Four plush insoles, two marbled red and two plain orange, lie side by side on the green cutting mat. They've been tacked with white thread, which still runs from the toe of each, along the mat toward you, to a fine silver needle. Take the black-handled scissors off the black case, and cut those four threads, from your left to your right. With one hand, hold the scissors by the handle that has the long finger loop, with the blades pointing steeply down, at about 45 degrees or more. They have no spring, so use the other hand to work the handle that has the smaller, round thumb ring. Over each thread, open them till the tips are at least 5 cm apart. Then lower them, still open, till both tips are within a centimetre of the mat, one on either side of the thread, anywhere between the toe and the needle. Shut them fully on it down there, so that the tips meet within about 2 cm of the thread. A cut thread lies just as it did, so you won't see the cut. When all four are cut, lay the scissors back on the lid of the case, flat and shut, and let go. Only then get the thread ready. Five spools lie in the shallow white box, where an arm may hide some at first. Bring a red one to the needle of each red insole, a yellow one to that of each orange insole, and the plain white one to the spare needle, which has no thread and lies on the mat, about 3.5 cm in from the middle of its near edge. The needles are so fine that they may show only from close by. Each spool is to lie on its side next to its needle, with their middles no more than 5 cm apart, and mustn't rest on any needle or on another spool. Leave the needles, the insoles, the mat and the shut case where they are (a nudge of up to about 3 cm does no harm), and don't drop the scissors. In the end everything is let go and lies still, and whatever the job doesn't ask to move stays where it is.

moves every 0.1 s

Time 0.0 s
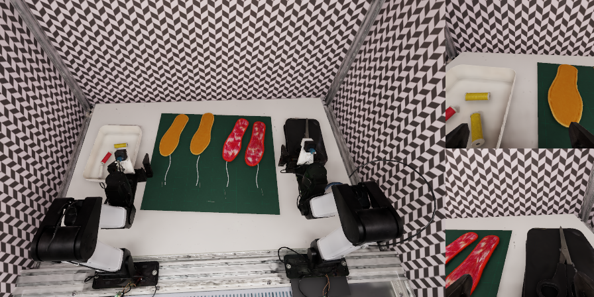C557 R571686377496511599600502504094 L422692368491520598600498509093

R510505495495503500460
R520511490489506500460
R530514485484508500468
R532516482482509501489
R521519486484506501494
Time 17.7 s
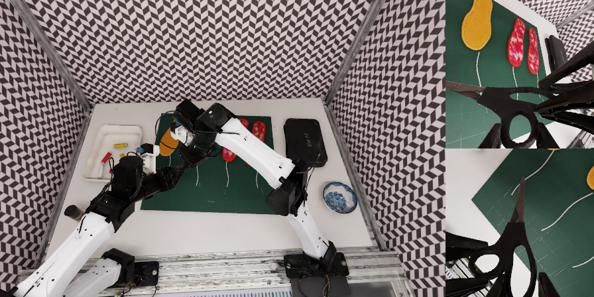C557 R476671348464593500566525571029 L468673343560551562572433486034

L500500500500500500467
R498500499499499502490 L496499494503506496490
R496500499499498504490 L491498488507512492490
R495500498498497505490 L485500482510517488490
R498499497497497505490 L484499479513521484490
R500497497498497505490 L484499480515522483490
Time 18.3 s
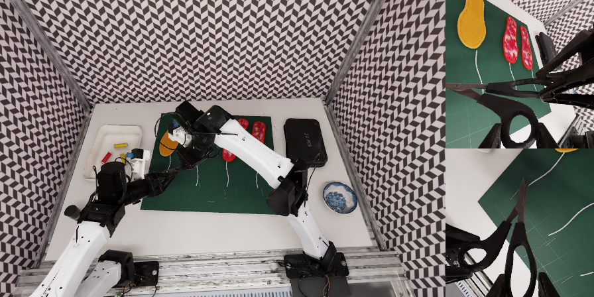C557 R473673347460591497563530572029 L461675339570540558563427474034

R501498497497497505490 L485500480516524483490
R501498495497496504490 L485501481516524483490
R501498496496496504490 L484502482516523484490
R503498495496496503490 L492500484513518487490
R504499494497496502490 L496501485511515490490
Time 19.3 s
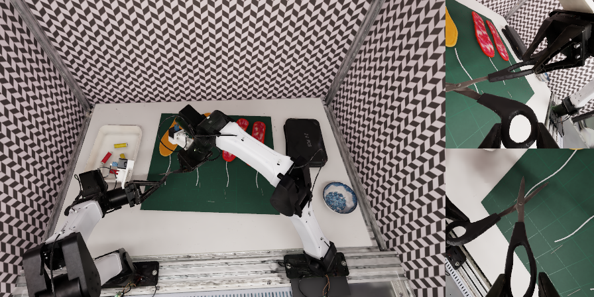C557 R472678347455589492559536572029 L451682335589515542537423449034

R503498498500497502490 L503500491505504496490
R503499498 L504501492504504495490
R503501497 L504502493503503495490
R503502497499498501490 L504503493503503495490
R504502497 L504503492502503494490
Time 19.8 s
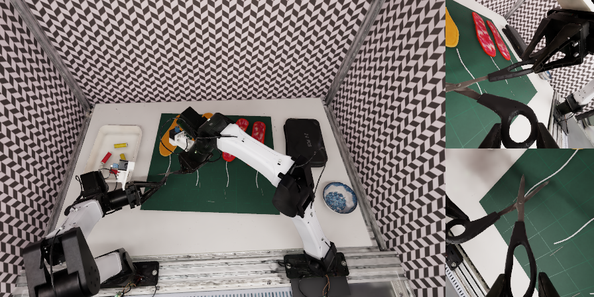C557 R472680347455589493558536573029 L450683335590515542538425446034

R504500497 L504502492501503494490
R504500497 L504501492500503494490
R504499496 L504501491500503495490
R504499496 L504500491500503495490
R504499496 L504500491500503495490
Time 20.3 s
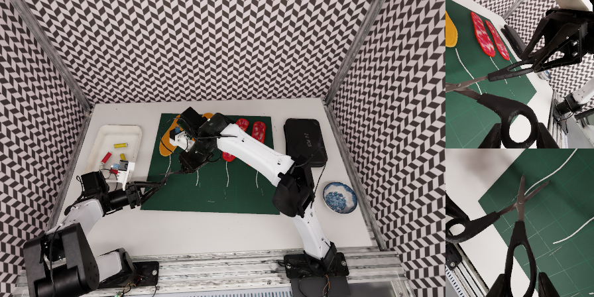C557 R473681347455589492558536573029 L450684335590513541536425445034

R503498497 L504499492500502495490
R502498497 L503499493500502496490
R500498497 L503498495500502497490
R498497499 L501497498
R498497500 L501497499
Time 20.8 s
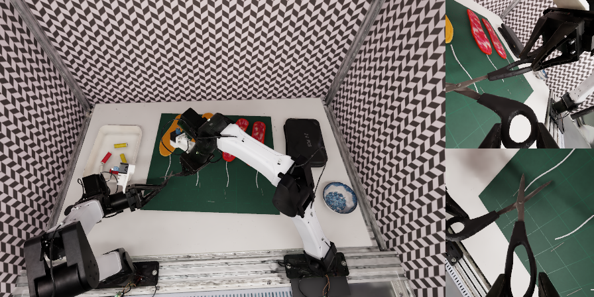C557 R474681346456589490558536573029 L451685333591511540534423445034

R498497501 L501496500
R498496501 L501496501
R498497502 L500496501
R497497501 L500497501
R497498501 L500497501
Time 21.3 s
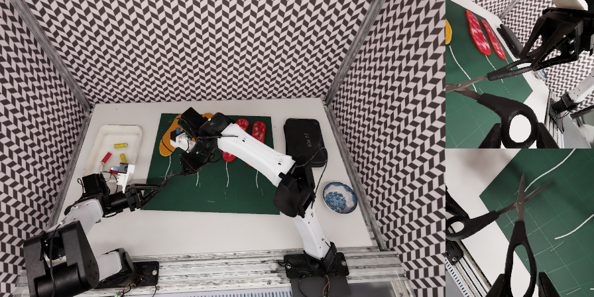C557 R474680346456589490557536573029 L451684333591511540533424445034

R497499501
R498500501
R498500501
R498500501
R498500502
R499500502
R499500502
R498500501
R498500501
R498500501
R499500501 L501500501499499500490
R500500501 L501499502
L502499502498498502490
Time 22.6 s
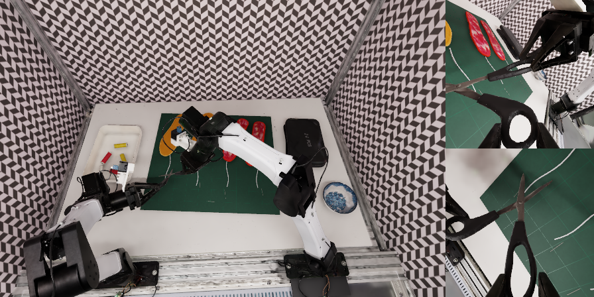C557 R474680347455589490558537572029 L451683334591510540533424445034

L503499501498497502490
R501500499501500499490 L504500501497496503490
L505500501496495504490
R502500499502501498490 L506500503495493505490
R502499499503501498490 L507500504494491506490
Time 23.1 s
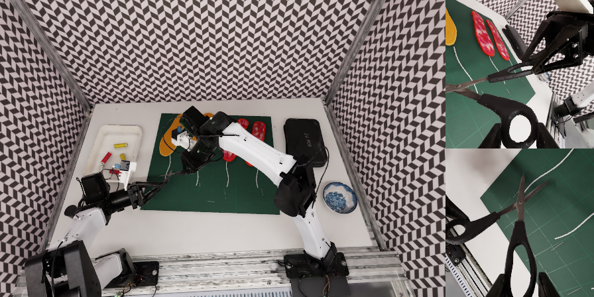C557 R474680346455589490559538571029 L453682334589516543539423449034

R503499500503502497490 L510500505493489508490
R502498501504502497490 L511501508492486509490
R502498501504502496490 L512501509492485510490
R502498501504502496490 L511502509492485511490
R502497502505502497490 L510501510493485511490
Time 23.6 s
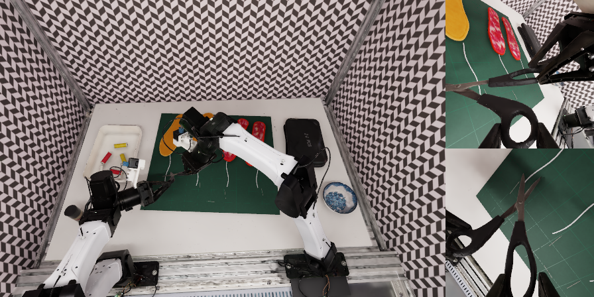C557 R476680346457590491562536570029 L458681335582529550551424460034

R501496503505502497490 L509500511494484511490
R500496503505502498490 L509500512494484511490
R499496504505502498490 L508499512494485511490
R498496504505501499490 L502500511496487508490
R497496505505501500490 L501500510497489507490
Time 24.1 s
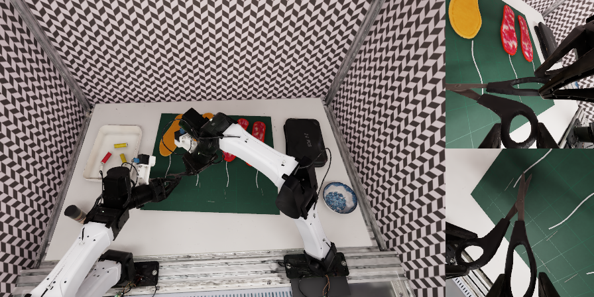C557 R477680345461592493565533569029 L465681338571543556565429472034

R497496505505501500490 L501499509498490506490
R497496505505500500490 L499499509498491505490
R497496505505500500490 L499499509499491504490
R497495506505500500490 L500499509499491504490
R498495506504500500490 L502498509499491504490
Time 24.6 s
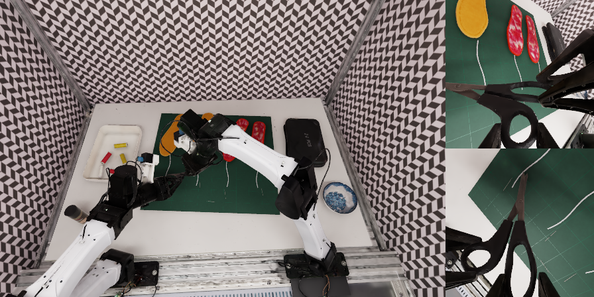C557 R477680345463593496566530569029 L467681339566548558570432477034

R498495506504501501490 L503497509499492504490
R498496505 L503497507499494503490
R498497504 L501498505499495502490
R498497503 L499498504500496501490
R498497503 L499498503500496500490
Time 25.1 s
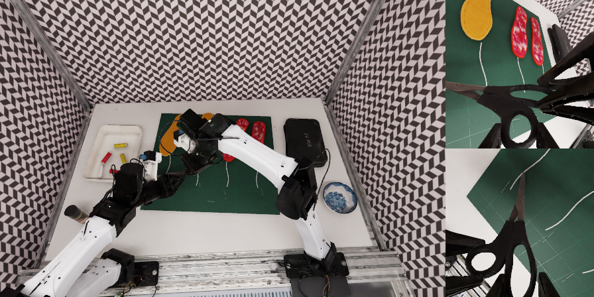C557 R477680346463593497566529569029 L468681340562551559573434480034

R498497503 L499498503500497500490
R499497503 L499498503500497500490
R499497502 L499498503500497500490
R499498502 L499499502
R499498502 L499499502
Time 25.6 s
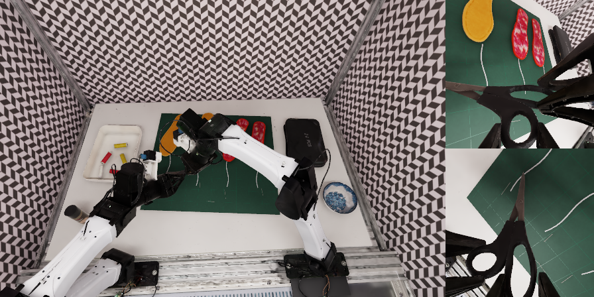C557 R477679346462593498566528570029 L468680341561552560574435481034

hold
hold
hold
hold
R502488498 L500488499501501499490
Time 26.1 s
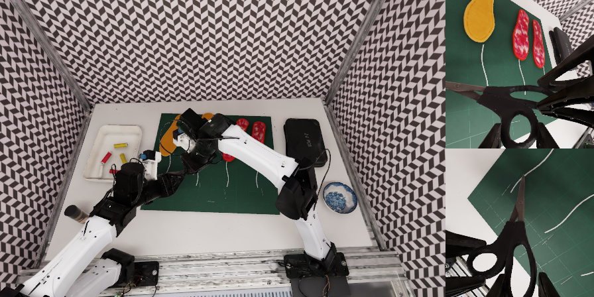C557 R476679347462592499565528570029 L468680341561552561573434482034

R505477497498501499490 L500477498
R511476495498503501490 L503476493503508494490
R517481492496505501490 L505482486504515491490
R522498484492506500490 L507499480503522488490
R526504482491507500490 L509505479504525487490
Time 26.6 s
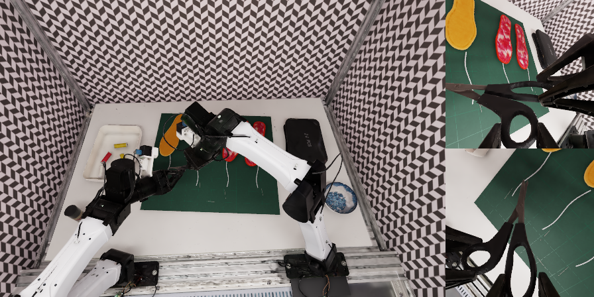C557 R480671346459591503568528568029 L468672339571542556565429472034

R527507482491506500490 L509508480505526486490
R528506483491506500490 L509507482506526485490
R527505485491506500490 L507506485506526484490
R526505484491505500490 L506507486506526484490
R525505484491505500490 L506508487506526484490
